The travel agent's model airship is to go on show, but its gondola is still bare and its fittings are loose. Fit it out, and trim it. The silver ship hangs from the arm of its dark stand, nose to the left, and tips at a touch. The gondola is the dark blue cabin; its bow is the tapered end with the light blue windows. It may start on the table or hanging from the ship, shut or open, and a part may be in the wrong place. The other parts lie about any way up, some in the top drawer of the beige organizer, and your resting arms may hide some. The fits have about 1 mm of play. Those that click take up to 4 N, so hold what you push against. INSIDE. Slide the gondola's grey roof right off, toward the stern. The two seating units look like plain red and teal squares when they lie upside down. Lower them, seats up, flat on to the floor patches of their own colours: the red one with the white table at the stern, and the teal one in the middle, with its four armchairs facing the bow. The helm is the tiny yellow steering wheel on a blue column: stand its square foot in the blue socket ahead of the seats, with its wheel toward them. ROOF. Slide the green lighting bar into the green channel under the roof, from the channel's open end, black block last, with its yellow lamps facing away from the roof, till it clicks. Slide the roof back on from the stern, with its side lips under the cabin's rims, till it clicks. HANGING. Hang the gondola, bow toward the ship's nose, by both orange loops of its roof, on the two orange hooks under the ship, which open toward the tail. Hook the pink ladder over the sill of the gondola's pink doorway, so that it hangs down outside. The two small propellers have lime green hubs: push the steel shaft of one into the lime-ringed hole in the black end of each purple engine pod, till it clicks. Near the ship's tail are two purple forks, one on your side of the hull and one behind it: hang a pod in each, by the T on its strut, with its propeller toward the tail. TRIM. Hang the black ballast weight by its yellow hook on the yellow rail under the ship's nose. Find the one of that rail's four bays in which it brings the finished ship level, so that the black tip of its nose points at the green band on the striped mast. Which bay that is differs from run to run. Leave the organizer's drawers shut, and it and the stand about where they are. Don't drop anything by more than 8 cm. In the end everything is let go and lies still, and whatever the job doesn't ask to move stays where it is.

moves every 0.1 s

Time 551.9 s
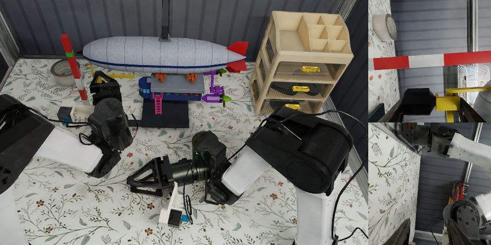C551 R476653320403509478494401489045 L453630386459494591510401498066

L488483499501500508490
L488482499500500508490
L491481499501500506490
L494480498501500504490
L497484499
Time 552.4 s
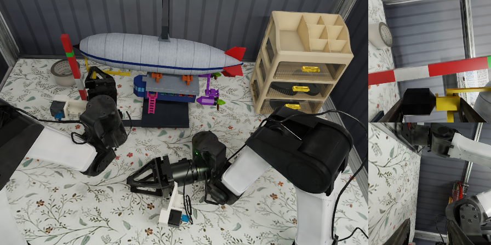C551 R476653320403509478494401489045 L450627386458492591517401499066

L498486499
L499488499
L499488499
L499488499
L499488499
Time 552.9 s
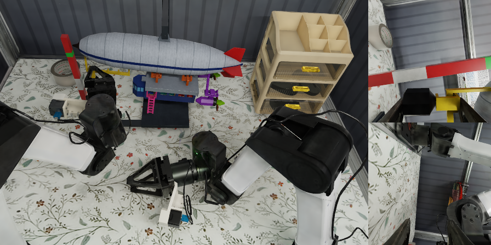C551 R476653320403509478494401489045 L450626386458492590518402500066

L500489499
L501490499503501499490
L502493500
L502495500
L502495500
L502495500
L501495500
L500496500
L500496500
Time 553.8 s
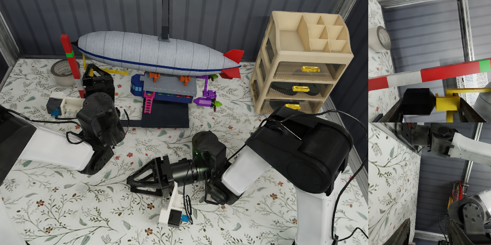C551 R476653320403509478494401489045 L449625386458491590519402500066

L500496500
L500496500
L500497500
L500498500
hold
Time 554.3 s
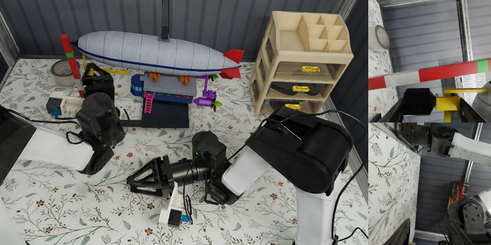C551 R476653320403509478494401489045 L449624386458491590518402498066

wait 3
L501499501
L502499501
L501499501
L501499501
L501499502
L501499502
L501499502
L501499502
L501499502
L501499502
hold
L501504501
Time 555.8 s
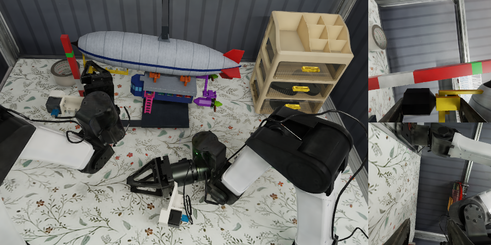C551 R476653320403509478494401489045 L449622386457489590517401496066

L501505501
L501505501
L501505501
L501505501
L501504501
L501504500
L501503500
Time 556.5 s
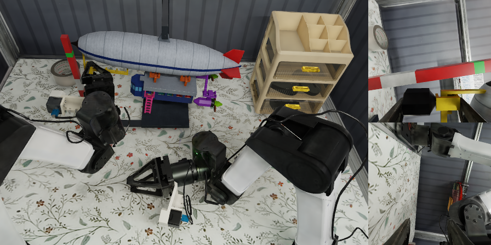C551 R476653320403509478494401489045 L449623386457490590517402497066

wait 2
L503502500
L506502500
L506502500
L508503501
L508504501
